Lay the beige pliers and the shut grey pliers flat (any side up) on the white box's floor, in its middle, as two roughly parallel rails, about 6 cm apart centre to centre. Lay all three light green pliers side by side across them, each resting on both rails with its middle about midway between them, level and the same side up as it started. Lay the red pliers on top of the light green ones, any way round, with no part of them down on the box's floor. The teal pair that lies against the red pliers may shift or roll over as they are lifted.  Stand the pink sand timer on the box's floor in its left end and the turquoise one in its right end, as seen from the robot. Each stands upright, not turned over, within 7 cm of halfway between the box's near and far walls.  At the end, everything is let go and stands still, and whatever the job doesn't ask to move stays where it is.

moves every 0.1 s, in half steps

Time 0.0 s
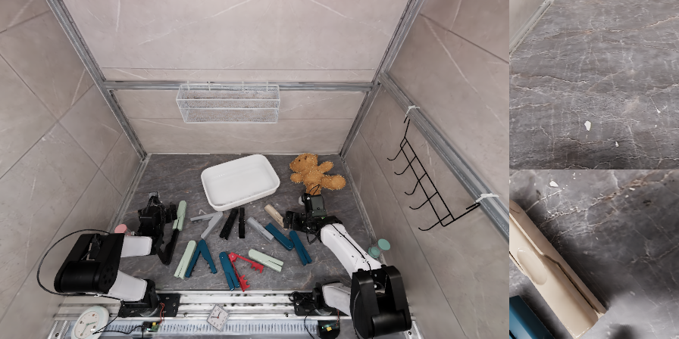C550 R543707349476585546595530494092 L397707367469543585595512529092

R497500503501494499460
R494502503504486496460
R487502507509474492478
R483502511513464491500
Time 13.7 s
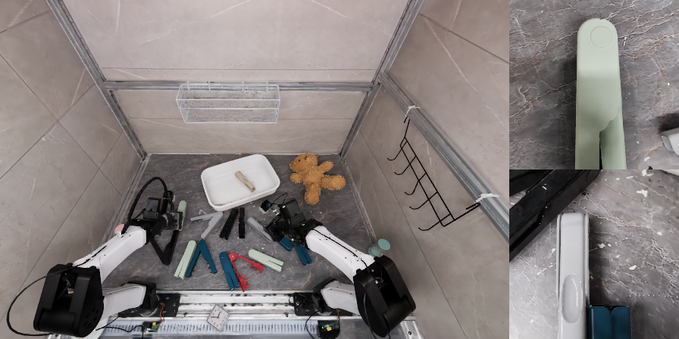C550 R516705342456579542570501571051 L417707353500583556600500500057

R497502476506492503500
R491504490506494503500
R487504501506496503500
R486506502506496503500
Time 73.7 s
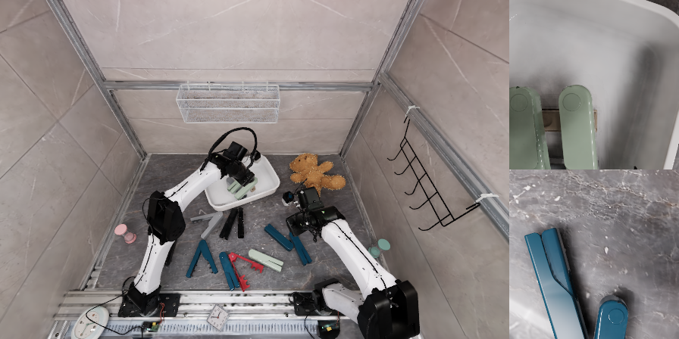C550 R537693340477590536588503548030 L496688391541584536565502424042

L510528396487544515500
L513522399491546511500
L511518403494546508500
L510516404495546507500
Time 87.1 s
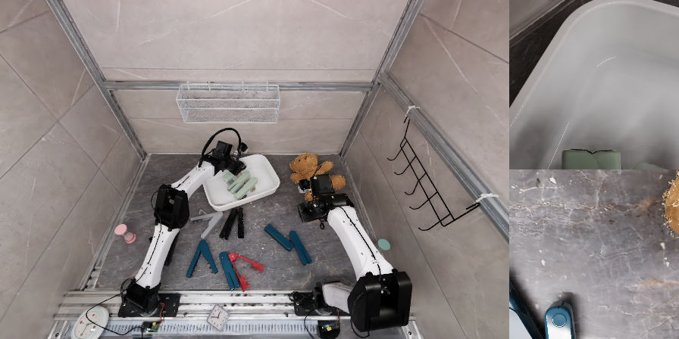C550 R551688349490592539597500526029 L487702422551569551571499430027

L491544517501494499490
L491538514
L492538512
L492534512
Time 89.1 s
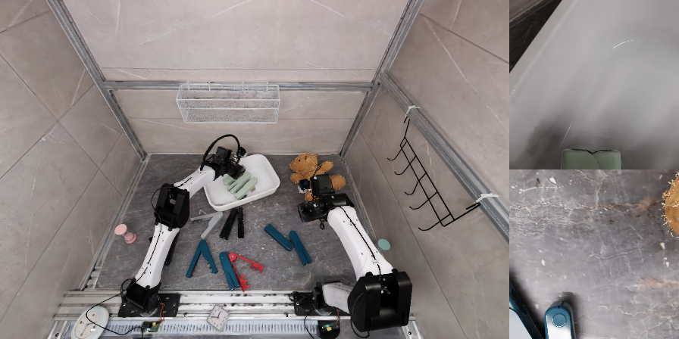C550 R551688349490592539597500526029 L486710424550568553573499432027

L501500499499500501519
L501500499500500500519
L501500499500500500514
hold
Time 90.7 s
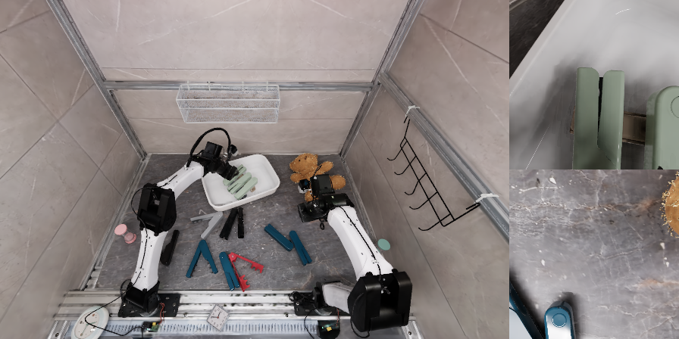C550 R551688349490592539597500526029 L474699413545575548576495436067

L430438450506496500500
L433442450506496500500
R490502493501494501500 L433444450506496500500
R481504485500490503500 L433446448503496500500
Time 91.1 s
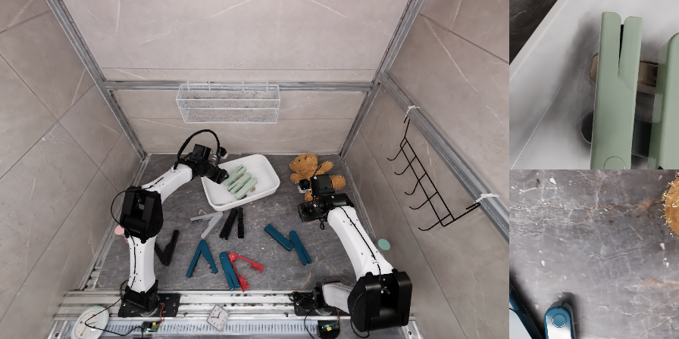C550 R551688349490592539597500526029 L464697406542577548579495439067

R475508479500486503500 L436448448503496500500
R469512469500482503500 L435450443503498500500
R459516461498478504500 L432456435501498501500
R456514461498476504500 L435462435499498501500
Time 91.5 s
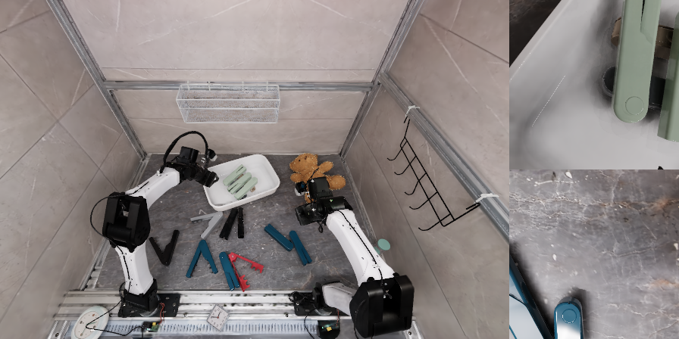C550 R547689347487591539595500532029 L451693398538578549583495444067

R455516460500474506500 L435464432497498503500
R455516460500474506500 L435466429496498501500
R457518458498474507500 L437470428494498503500
R455516460501474507500 L435470426494498503500
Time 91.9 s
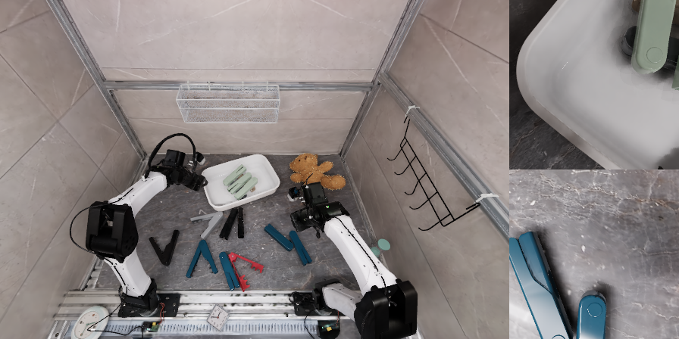C550 R541690342481591537590502543029 L440690390534580549585495448067

R454516458501474507500 L435472426494498503500
R454516458501474507500 L438476424493500501500
R455514460501474507500 L437478422493500501500
R455516460501474507500 L438478421493500501500
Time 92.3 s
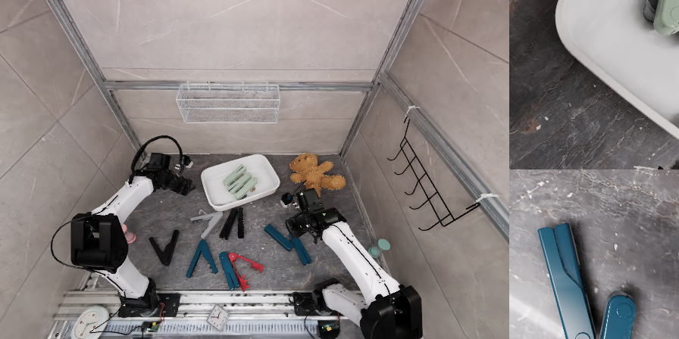C550 R535692337475590536585503553029 L428688382530582549588496452067

R457518458501474507500 L443480422493500501500
R457518458501474507500 L443480420493500501500
R455516460502474509500 L443482420493500501500
R456516461504474507500 L445484420493500501500
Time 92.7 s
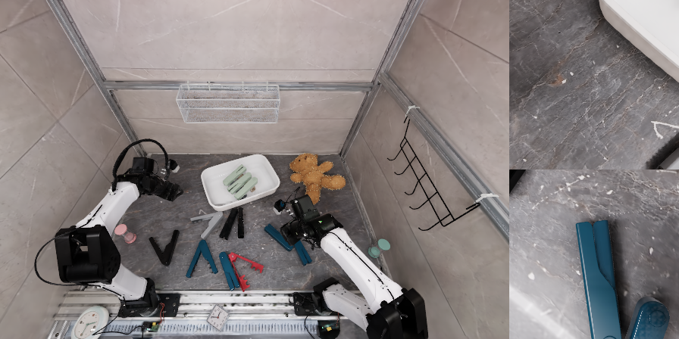C550 R529694332468589533578504562029 L416686374526584548590496457067

R455516460504474507500 L447484418491500502500
R456516461504474507500 L447486418490500501500
R459516461504476507500 L450488419492500500500
R459516461505476509500 L448488417492500500500
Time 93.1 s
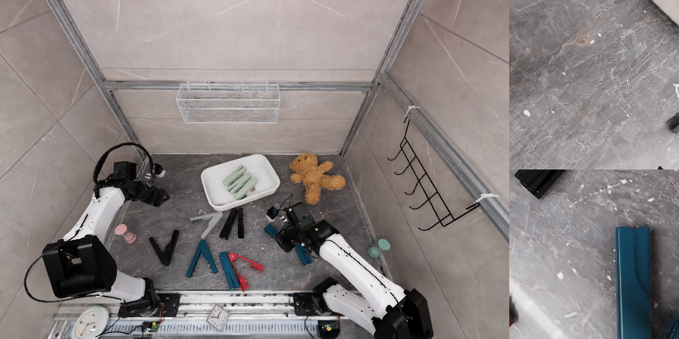C550 R523696327463587532570504571029 L404685365522586547593497462067

R458516460505476509500 L451488414492500500500
R458514463504478510500 L455486419492502500500
R458514463504478510500 L455488419492502500500
R458514463505478509500 L457490417492502500500
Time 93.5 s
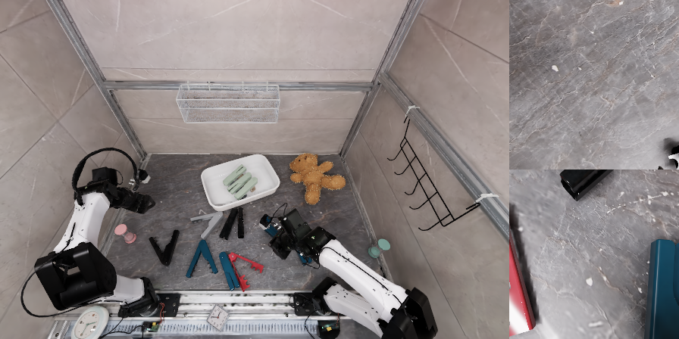C550 R516698322457585529561504579029 L392683356517588545595498468067

R458514463505480509500 L460488420492502500500
R458516463507480510500 L460486420494502500500
R458518466507482510500 L459482423494504500500
R459518467507482510500 L461480428496504498500
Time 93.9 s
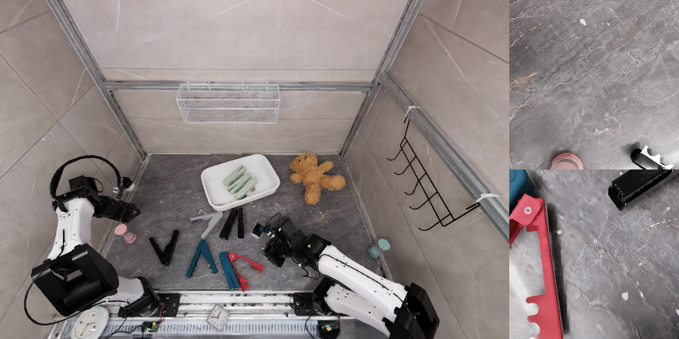C550 R510700316450583526551503586029 L381684346513590541596498473067

R456518473508484509500 L463478430497504500500
R458520478508486509500 L469478439500504500500
R461522481508488509500 L475482447500504500500
R468524486505490506500 L485484457
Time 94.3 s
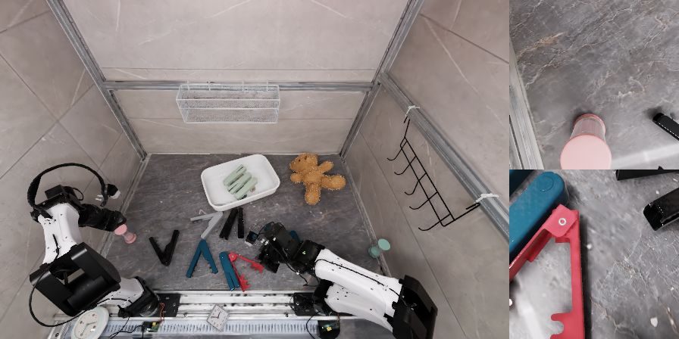C550 R504702312445580524543502590029 L372683338510591539597500477067

R471524492505494506500 L496492469501506499500
R473522497504496504500 L505500476502508496500
R479524498 L512508484502506496500
R482522498 L513512485500506494500
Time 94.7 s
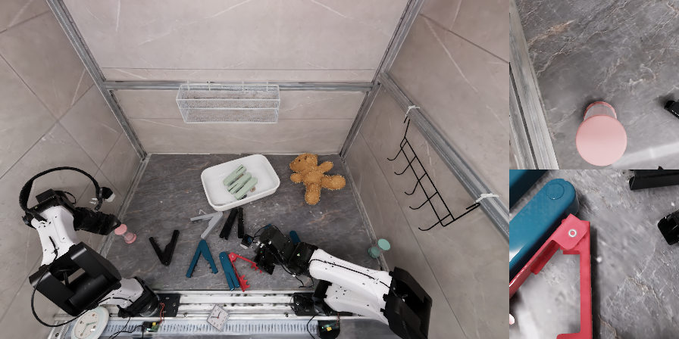C550 R500705312444579524540501592029 L369684335508592539597501476067

R483520496501498504500 L516516485502504493500
R485520495 L512516486502504493500
R487520495 L512516486502504493500
R486520494501498501500 L512514489503504494500
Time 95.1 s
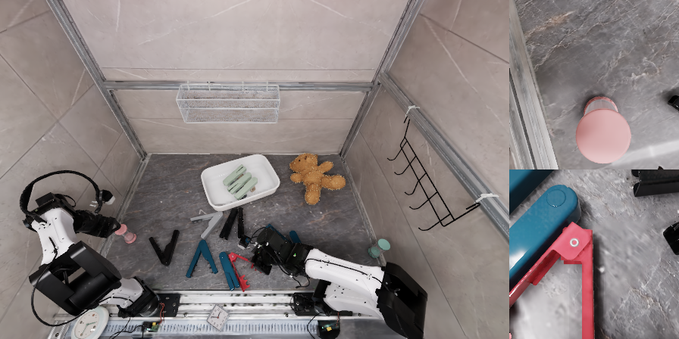C550 R497707312442578524540500592029 L368686334508592539597501476067

R492518494 L514510492503504494500
R496514493 L519506494503504494500
R502510493 L520500495503504494500
R502510493 L520500495502504493500
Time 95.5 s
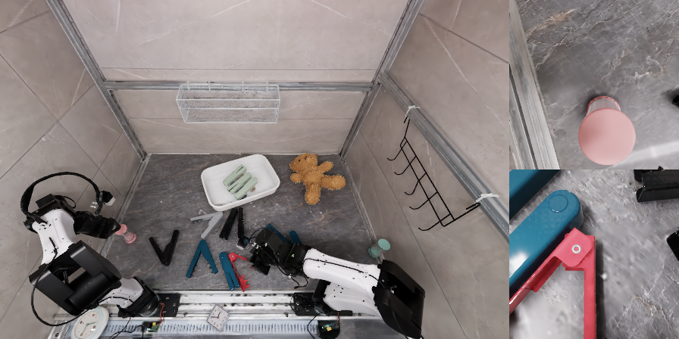C550 R496707312442577525539500592029 L367687334508592539597502476067

R503512492 L522500494502504493500
R503512492 L522500494502504493500
R503510492 L520500492502504493500
R500506494 L516498494
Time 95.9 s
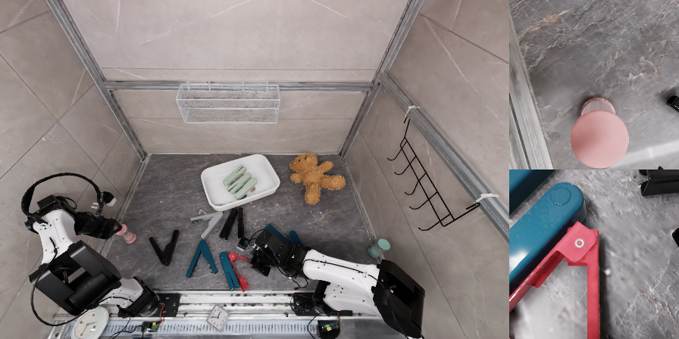C550 R497709311442578524539500592029 L369688334511591539597499475067

L512494495
L506494495
L504496496
hold
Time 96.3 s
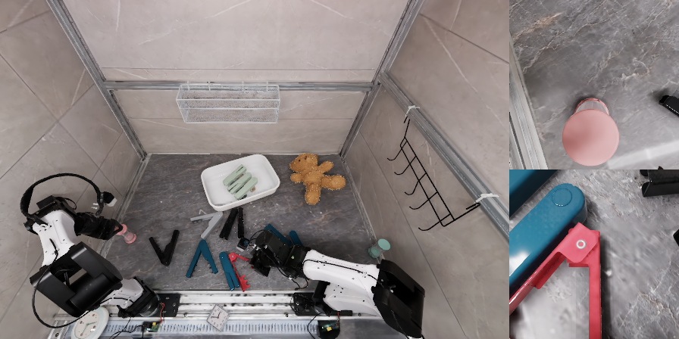C550 R496709311442578524539500592029 L370687333512591540597499474067

hold
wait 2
R488508505
R477514510
R464522517
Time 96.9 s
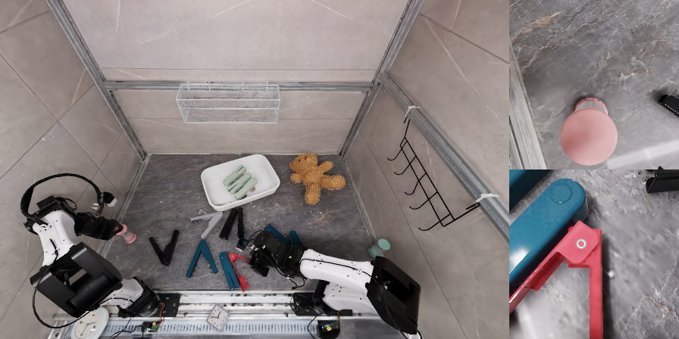C550 R496711311443579523539501592029 L370687333512591540597499474067

R454516523
R454516523504500507500
R455514525505500512500
R459514524505500512500
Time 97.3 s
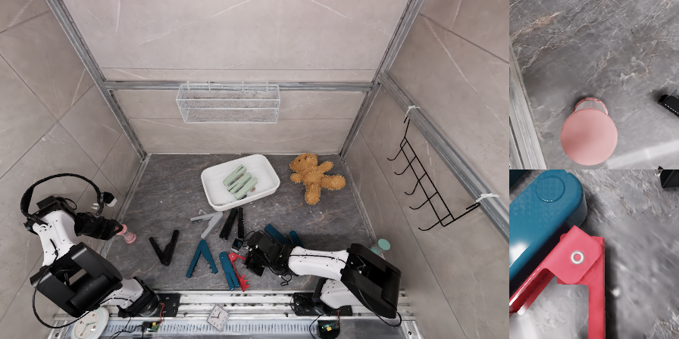C550 R491718313445580522539501592029 L370687333512591540597499474067

R465518518505500509500
R477512513504500507500
R486502508504500507500
R491494505503500506500
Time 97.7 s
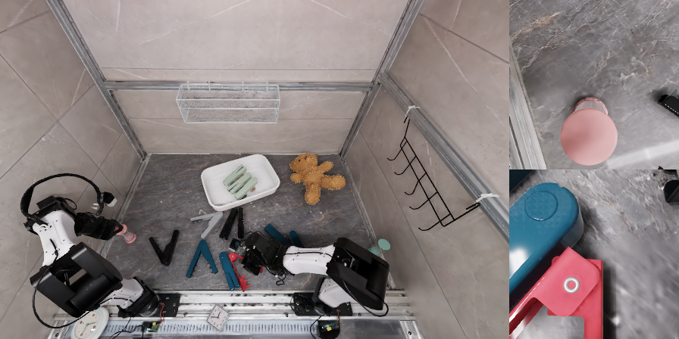C550 R488721315443578523538501592029 L370687333512591540597499474067

R493494504
R496496504
R497498503
hold
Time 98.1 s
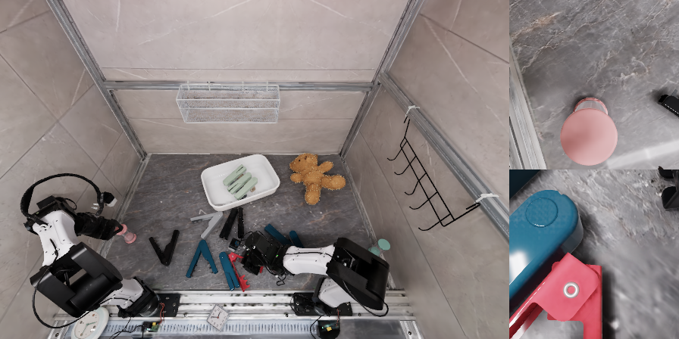C550 R488720315442578524538501592029 L370687333512591540597499474067

hold
R500500503500502500471
R500500503500502500471
R500500500500500500488
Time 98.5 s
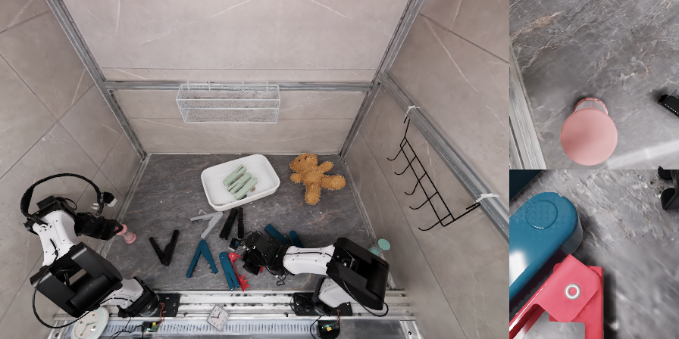C550 R488720315442578524539501592009 L370687333512591540597499474067

R500500500500500500492
R500500500500500500492
R500500500500500500492
R500480500
R500458500
R500426500
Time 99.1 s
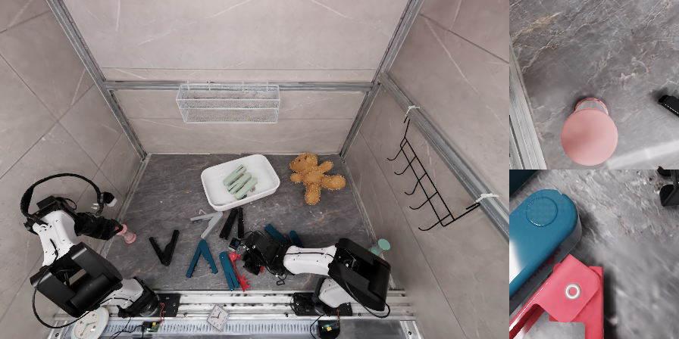C550 R488719315443578524539501592009 L370687333512591540597499474067

R496398504
R496382504
R504386499
R512430492497500494492
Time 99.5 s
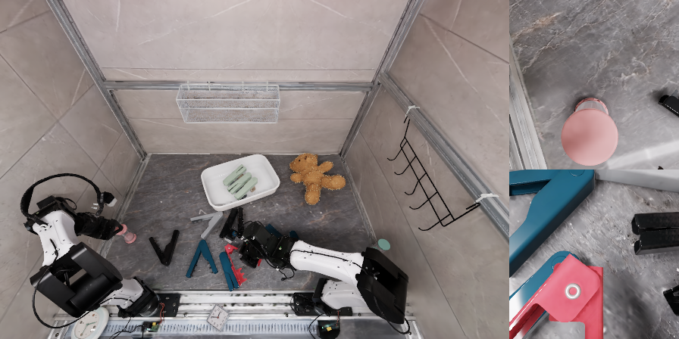C550 R486703317439575526539500592009 L370687333512591540597499474067

R516468491496500493492
R517496489495500491492
R512498492497500494492
R506490497
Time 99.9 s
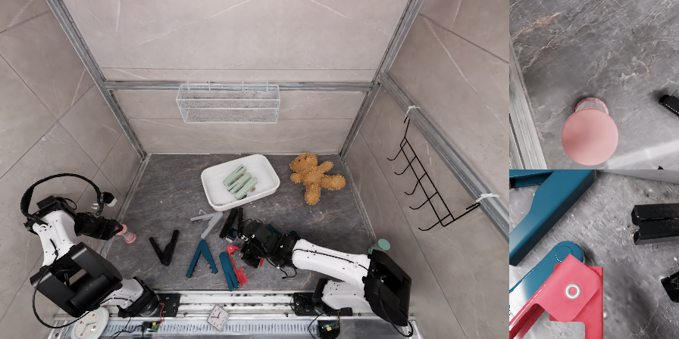C550 R488700316443578524539500592009 L370687333512591540597499474067

R500486500
R497484500
R496482501
R496484501
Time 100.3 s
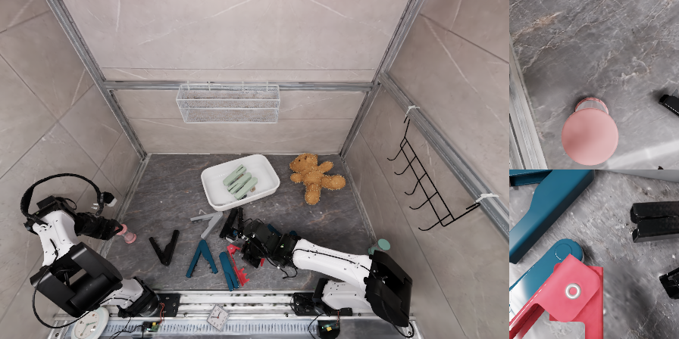C550 R488699315443578524539500592009 L370687333512591540597499474067

R496490501
hold
hold
hold
R498494518
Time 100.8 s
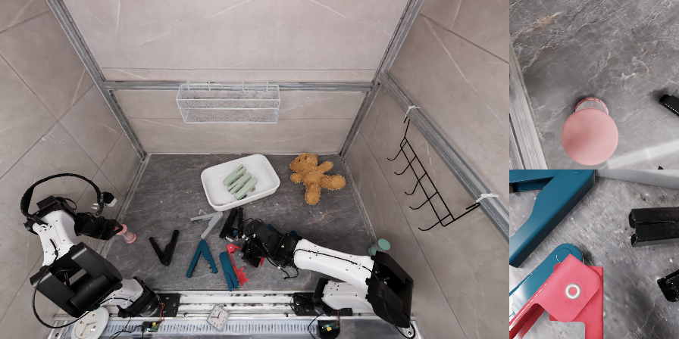C550 R488698316442578525539500592009 L370687333512591540597499474067

R498486540499502499492
R496484566499506499492
R498490581497506497492
R501502572496502496492
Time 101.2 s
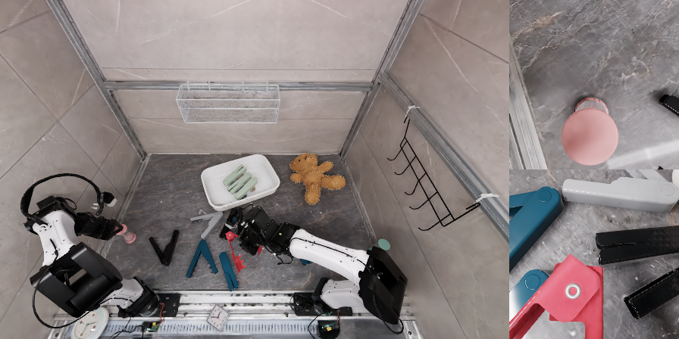C550 R486694327443577529545500589009 L370687333512591540597499474067

R501508569496500496492
R498510572496500496492
R497510571
R498512575497500497492
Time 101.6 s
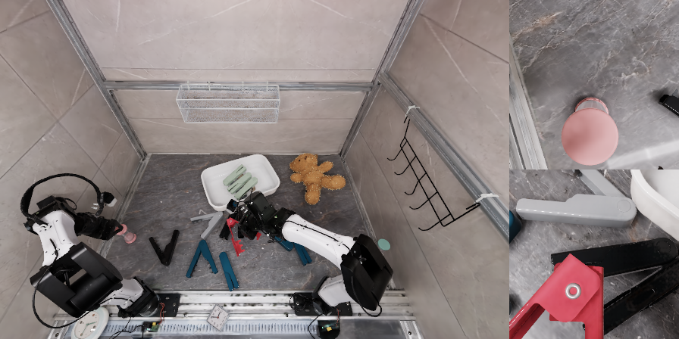C550 R486693340445577531548500588009 L370687333512591540597499474067

R499514576496500498492
R498518572496502498492
R498520575
R497520576496502498492
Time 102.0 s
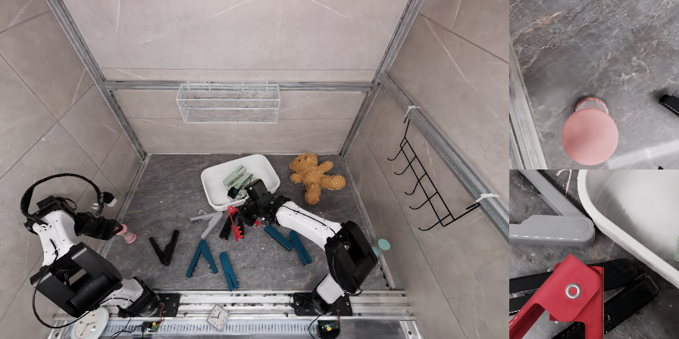C550 R485693353446577533552500586009 L370687333512591540597499474067

R498520575
R499520576496502498492
R501522578496502498492
R500524574494502497492
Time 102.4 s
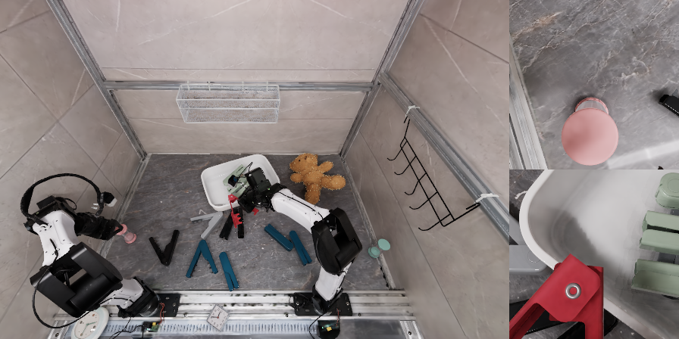C550 R485693366447577536555499584009 L370687333512591540597499474067

R501526575494502497492
R502528577493504498492
R504528572493504498492
R505530574493504498492
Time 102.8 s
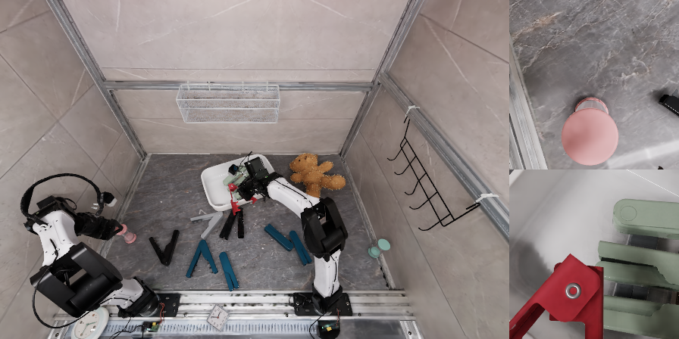C550 R484694381449577539559498581009 L370687333512591540597499474067

R504532575493502498492
R503532571492502497492
R504534572492504497492
R507536572490504498492
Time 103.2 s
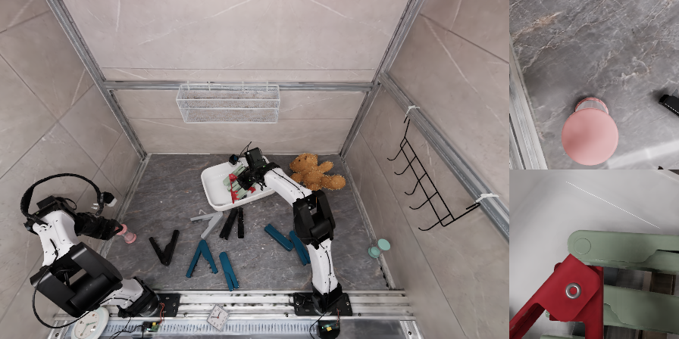C550 R483693395450576541562498579009 L370687333512591540597499474067

R507538570490504498492
R510544564490504498492
R509552551489502497492
R508554541489502497492
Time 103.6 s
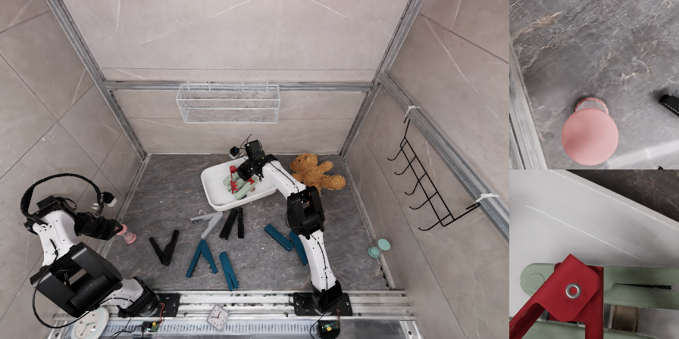C550 R482695407451575544565498576009 L370687333512591540597499474067

R507552531489500497492
R509550524489500497492
R511550517490500498492
R511552509490500498492
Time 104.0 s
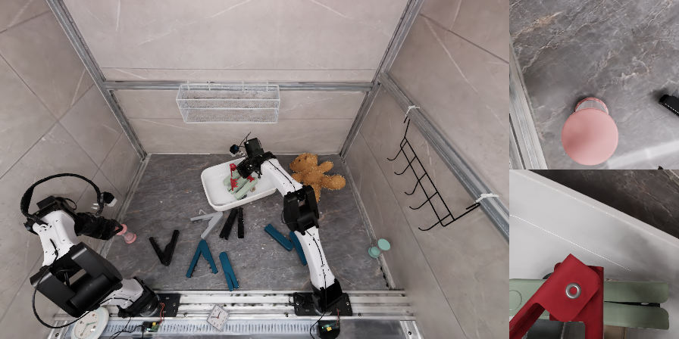C550 R482697412452576544566498575009 L370687333512591540597499474067

R510556505490500498492
R510556505490500498492
R508558506492498500492
R508558509493498498492
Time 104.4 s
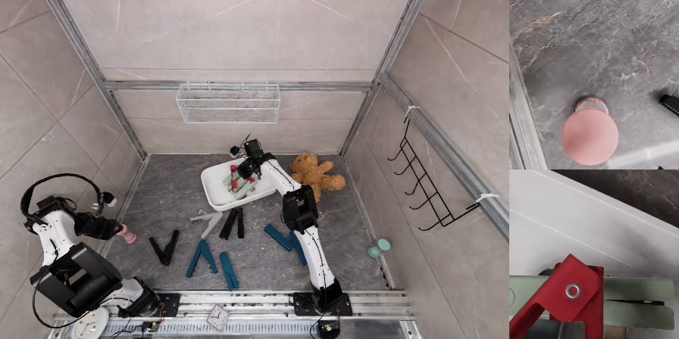C550 R482699412452577543566499575009 L370687333512591540597499474067

R508550509494498500492
R507544507
R507536507
R505534506
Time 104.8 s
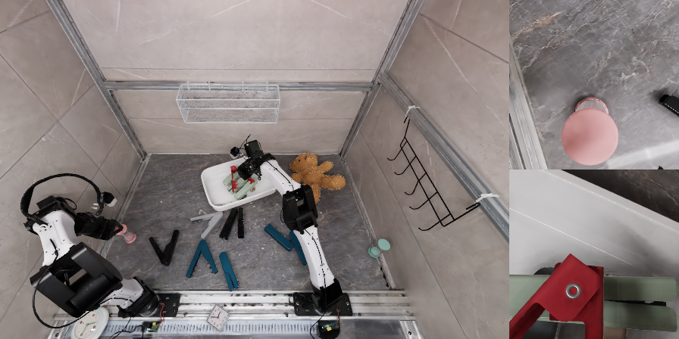C550 R482701412453577542566499575009 L370687333512591540597499474067

R507534505
R507532505
R504524502
R500514497
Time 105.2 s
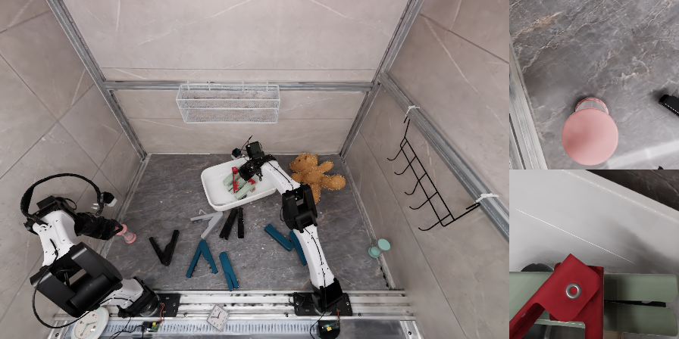C550 R484705413452578541566501575009 L370687333512591540597499474067

R499506496
R499502496
R499502496
R499502496
R500502497
R502502496
hold
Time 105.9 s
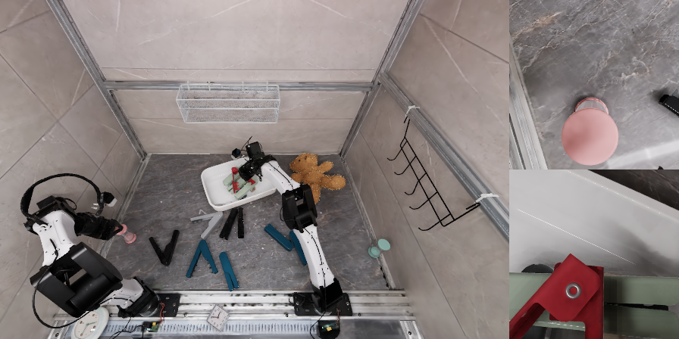C550 R483705413452577541565501576009 L370687333512591540597499474067

R503502497
R503502497
R504502496
R503502494
R503500497497502497514 L500522508
R503502497497502497514 L502542517
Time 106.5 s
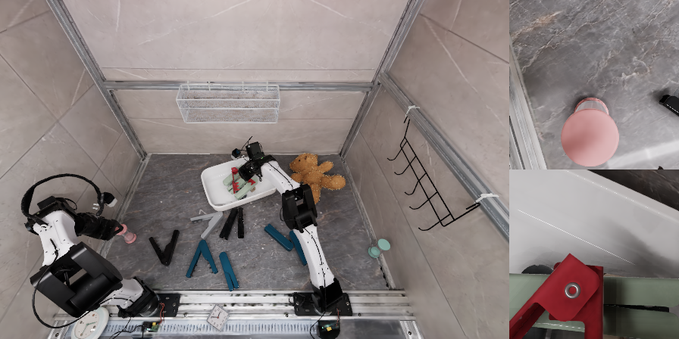C550 R483706413452578540565501576016 L370689333512591539597498474067

R504500499499502499512 L502562520
R503496503 L499564525
R503472503 L492560521503498506500
R503450503 L486556518504498507500
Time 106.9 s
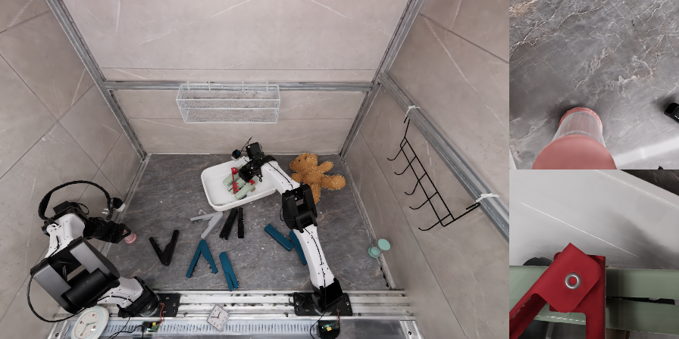C550 R484706412452579539565502576021 L372700334514592537596495474067

R503418503506502503500 L487534515505498509500
R503390506510502507500 L485514514507498507500
R503408503508502506500 L487498515505498506500
R515406486504502504500 L491494511504500504500
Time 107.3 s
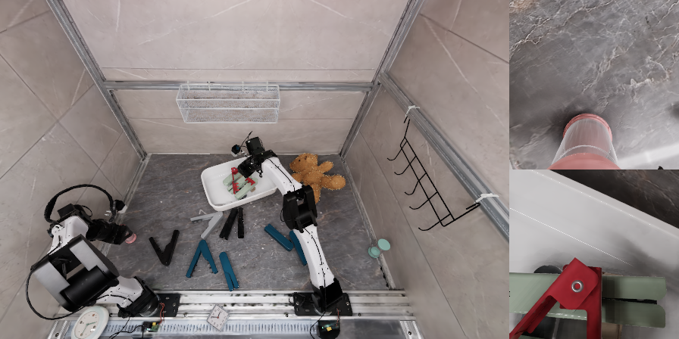C550 R484699412452578540565501576021 L371704335512591538597498475067

R529396476504504504500 L494496508
R525402480504504504500 L495496507
R541412473498514504540 L497496506
R553440463490524501540 L497496506
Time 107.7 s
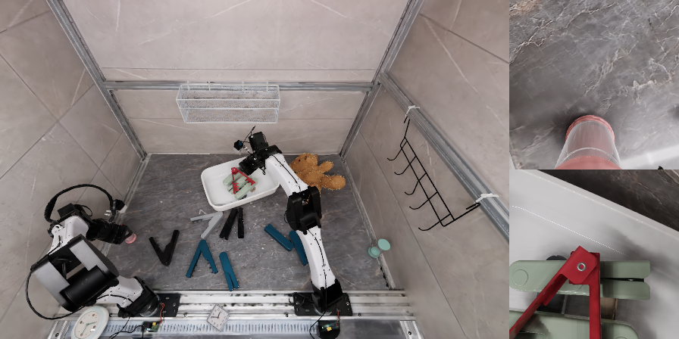C550 R487690410453578540566502575040 L371704335512591539597498475067

R569466451480534496527 L497496503
R579474447476540495506 L497496503
R580474448478546493500 L497496503501500501463
R581474450479548492500 L497496503501500501463
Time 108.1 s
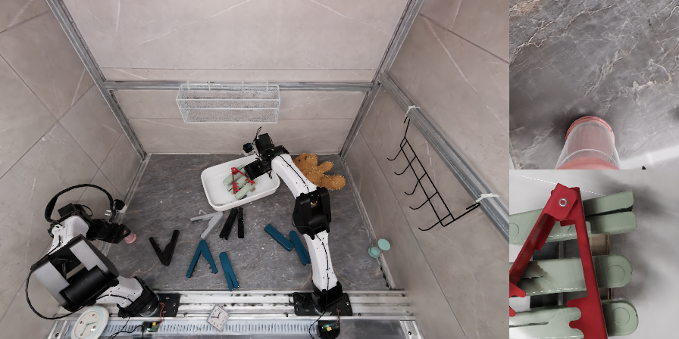C550 R497689402462585536578508562066 L371704336512591539597498475050

R582474447482550492500 L497496503501500501480
R582476447483550491500 L499496501501500501488
R583478446483550491500 L499496501501500501488
R583476448485552489500 L499496501501500501488
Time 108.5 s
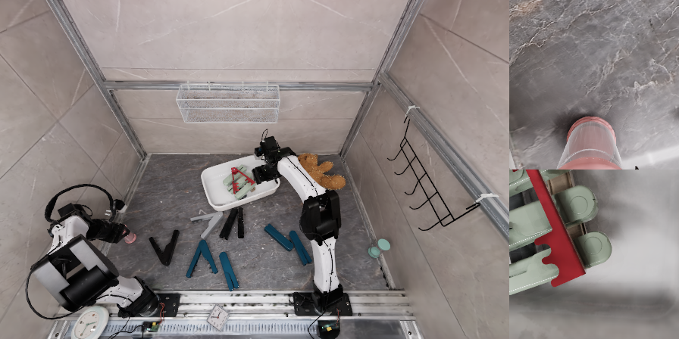C550 R510689392476592533591509540066 L370704336512591539597499475043

R584478447486552488500 L499476501
R585480444488554487500 L499458501
R583482446491552487500 L500432500
R579482450493550487500 L507416496
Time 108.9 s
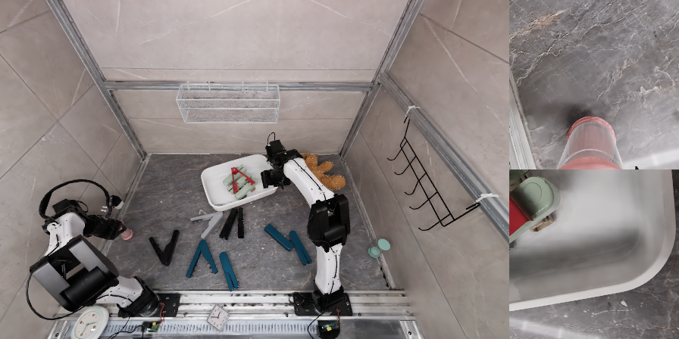C550 R521689384490595529598505517066 L368697338510591541597501475043

R564482460496540490500 L513426491
R565482462498542489500 L518424487496500496490
R570482458498544489500 L521424481493500493490
R558482463499536490500 L521440481493500493490
